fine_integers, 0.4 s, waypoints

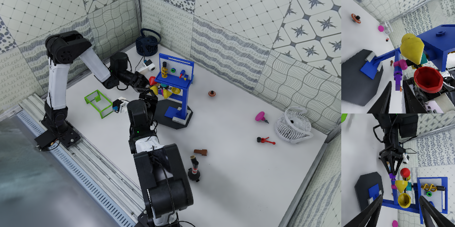R 273 25 193, 78 58 -24, 32 -4 95, 69. L 364 95 129, 18 -98 -5, -39 -12 91, 23. Camera -112 -423 856, 46 40 -79, 66 -75 0
27348,2494,19262,11873,18334,16064,6902,36423,9479,12909,16275,-1964,4637,2297

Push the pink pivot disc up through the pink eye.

19455,-641,22280,12390,18232,15228,7052,35969,11701,13115,16337,-1949,4701,2296
